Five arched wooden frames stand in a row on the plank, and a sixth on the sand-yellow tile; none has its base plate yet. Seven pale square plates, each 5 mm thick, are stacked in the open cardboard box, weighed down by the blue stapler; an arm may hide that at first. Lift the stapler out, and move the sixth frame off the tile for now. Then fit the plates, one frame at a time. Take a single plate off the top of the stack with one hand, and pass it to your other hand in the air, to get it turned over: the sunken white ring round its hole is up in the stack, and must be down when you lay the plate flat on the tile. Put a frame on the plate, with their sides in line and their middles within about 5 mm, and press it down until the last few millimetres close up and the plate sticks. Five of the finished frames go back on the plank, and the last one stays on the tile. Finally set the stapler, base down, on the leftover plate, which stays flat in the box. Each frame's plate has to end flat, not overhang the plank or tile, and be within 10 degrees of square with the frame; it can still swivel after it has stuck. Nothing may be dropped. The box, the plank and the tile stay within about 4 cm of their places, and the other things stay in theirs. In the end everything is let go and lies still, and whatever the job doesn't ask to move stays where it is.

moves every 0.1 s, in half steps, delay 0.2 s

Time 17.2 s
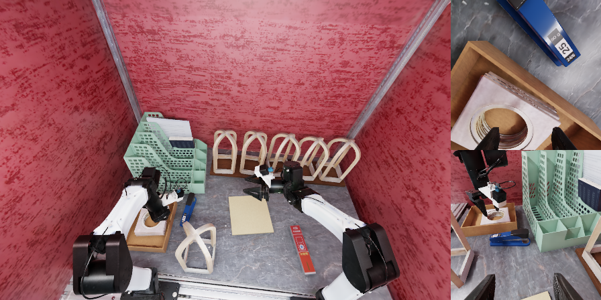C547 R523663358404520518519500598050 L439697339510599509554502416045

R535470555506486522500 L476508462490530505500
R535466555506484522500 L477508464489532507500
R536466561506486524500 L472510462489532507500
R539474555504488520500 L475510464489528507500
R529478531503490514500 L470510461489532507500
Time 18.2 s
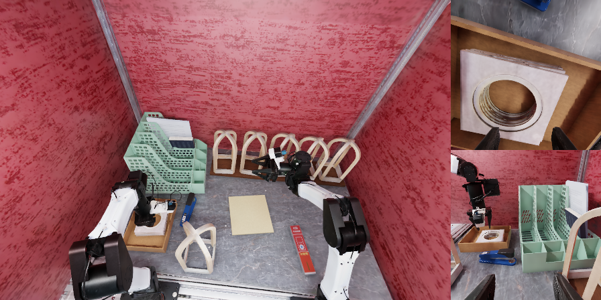C547 R533657376400498509509498600050 L427698334504600505520504402045

R505502508 L483510465490520503500
R505506508 L483508465490520503500
R505508508 L485508467490522503500
R504506504 L487508469490520503500
L493508471490514503500
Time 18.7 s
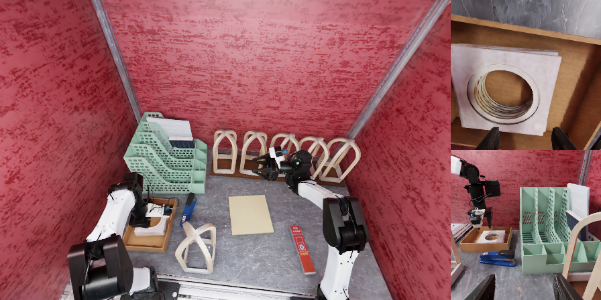C547 R533655376400498508508497600050 L424698332501600504507504400045

L498508474490508501500
L500508476490504499500
L502508476490502499500
L502508476490500499500
L502508476490498499500
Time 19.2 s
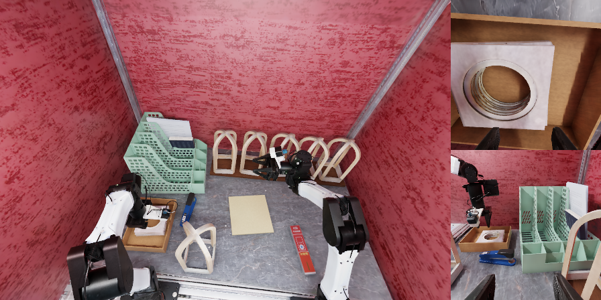C547 R534656377400498508508497600050 L422698331500600504500504400045

L502508480492498499500
L502504484494498499500
L501502490
L502500496
hold
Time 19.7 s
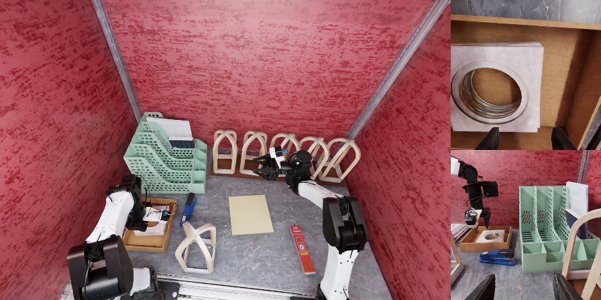C547 R534656377400498508508498600050 L422699329500600500500500400045

hold
hold
L502508500
L502518500
L502530502
L501536508
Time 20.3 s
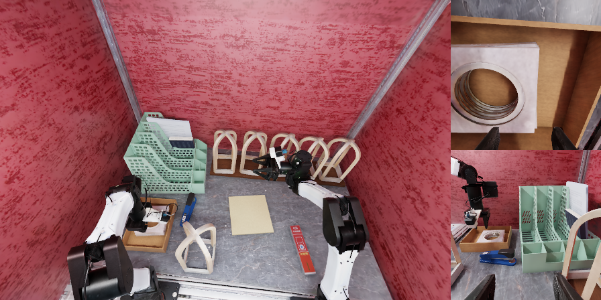C547 R534656377400498508508498600050 L422699328500600500500500400045

L499534514
L500530516506500501500
L498522520506500501500
L498522518
L498522516
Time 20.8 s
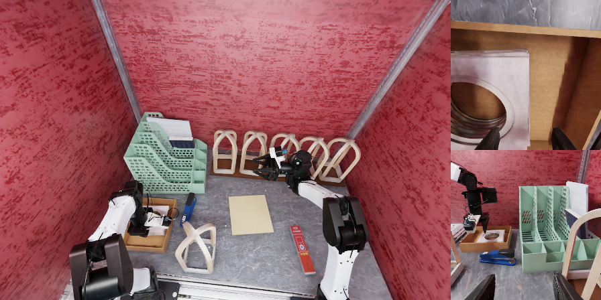C547 R534656377400498508508498600050 L423705325501600498500498400045

L499524514
L499524514
L499522514
L497518514
L499512514
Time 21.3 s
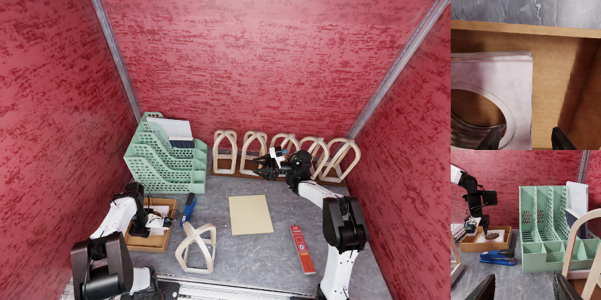C547 R534656377400498508508498600050 L423708326500600499500499400045

L499508514
L499508512
L499508510
L499508510
L501506508
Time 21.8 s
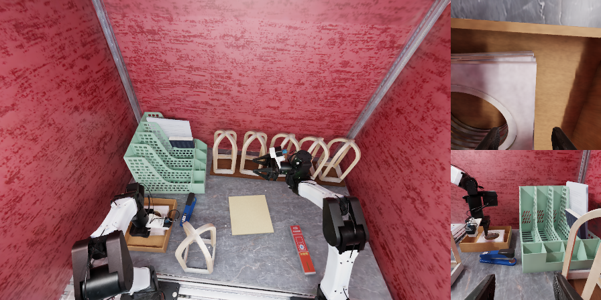C547 R534656377400498508508498600050 L423709326500600499500499400045

L501502506
L500500504
hold
hold
hold
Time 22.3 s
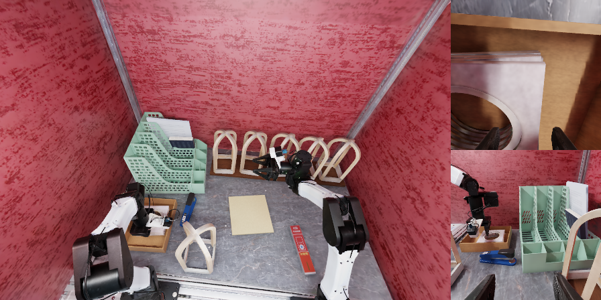C547 R534656377400498508508498600050 L423710328500600500500500400045

L502500500500502500460
L502500500500502500460
L500500500500502500476
L500500500500500500476
L500500500500500500476
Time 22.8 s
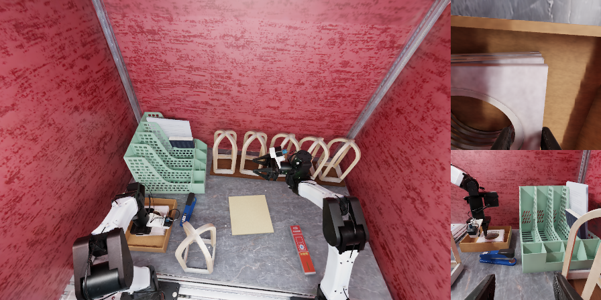C547 R534656377400498508508498600050 L423710328500600500500500400025

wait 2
L500490498
L500482496
L499456490
L499432488
L524412502503500488490
L553408509502500474490
L578426515498500460490
L594444515496500452490
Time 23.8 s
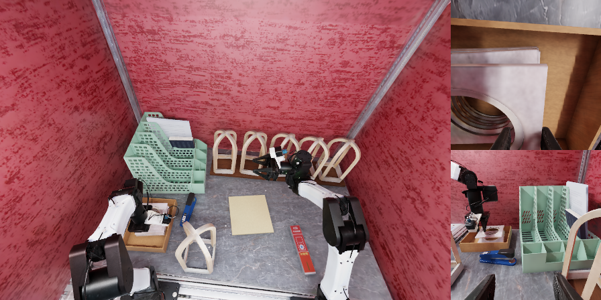C547 R534656377400498508508498600050 L424702328501600501500501400025

L587462512494498454490
L590462514494498454490
L592456519498496454490
L590454522500496456490
L594454519500496454490
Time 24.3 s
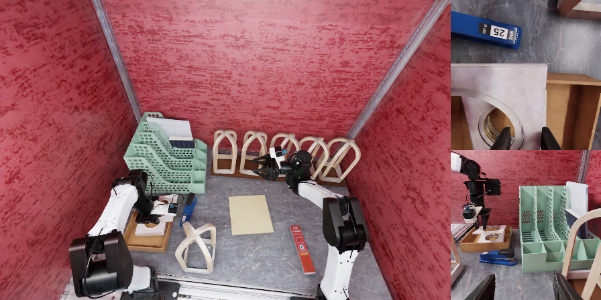C547 R534656377400498508508498600050 L438693333524597500498500400025

L596454519499496452490
L596452519500496454490
L598450519502496454490
L598448521501496452490
L599446523503496451490
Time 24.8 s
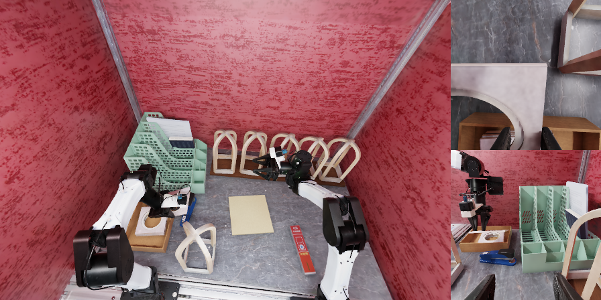C547 R534656377400498508508498600050 L454688336546589499498500400025

L599444529505496451490
L601442531505498449490
L595442531505498451490
L596440533505498449490
L596438535505498449490
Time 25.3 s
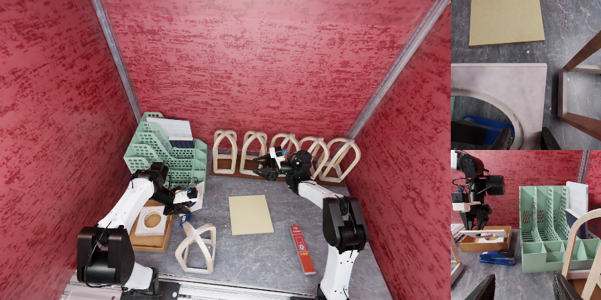C547 R534656377400498508508498600050 L471682338566575498498500400025

L589440532505500451490
L591442532503502449490
L591440532501502448490
L583446528499502452490
L583444530499504450490
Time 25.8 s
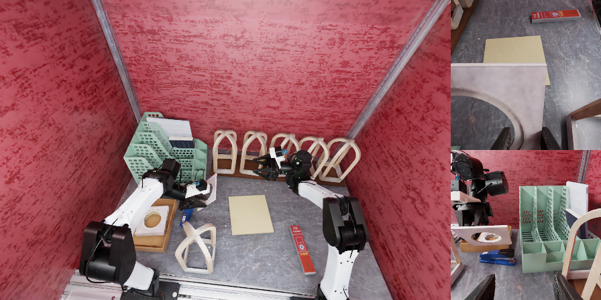C547 R534656377400498508508498600050 L487675342582558498497501400025

L585440532499504448490
L577442529501506452490
L579438531501508450490
L575434533503508449490
L571436531506508453490
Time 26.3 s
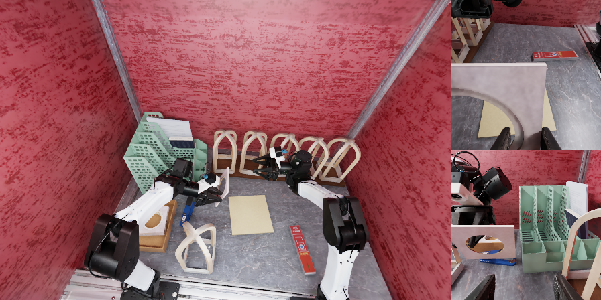C547 R534656377400498508508498600050 L503670346593536496497497400025

L548440524509506463490
L540438520511506467490
L534440517511506471490
L535450513510506473490
L529458509508506477490
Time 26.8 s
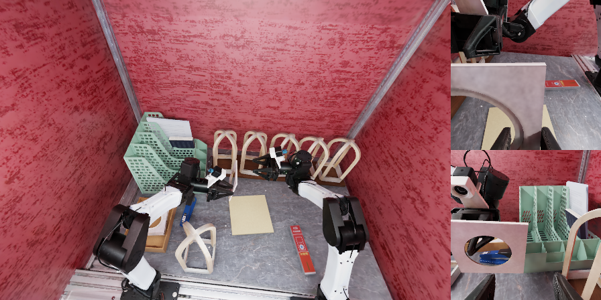C547 R534656377400498508508498600050 L513665351598517494495495400025

L523460508510506479490
L519462506510504481490
L518464504510504481490
L518466502510504483490
L516468504510504483490
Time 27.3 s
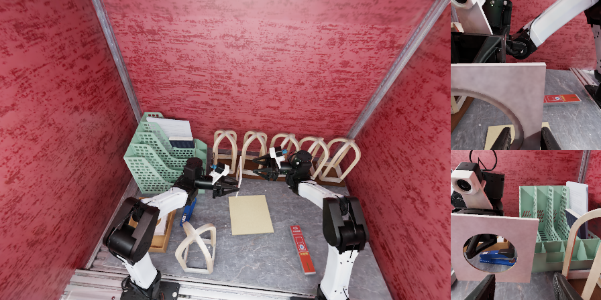C547 R534656377400498508508498600050 L519661353599507492492494400025

L510472503511502487490
L506472501513502489490
L502472500513500491490
L502476498513500493490
L502480500512500495490
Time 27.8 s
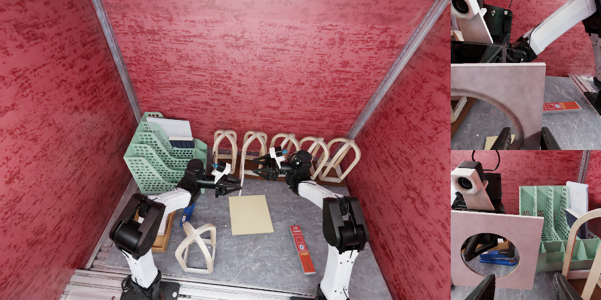C547 R534656377400498508508498600050 L521660353600501491491494401025

L502482500512500495490
L502484500510500495490
L500486500508500495490
L500490500
L500494502
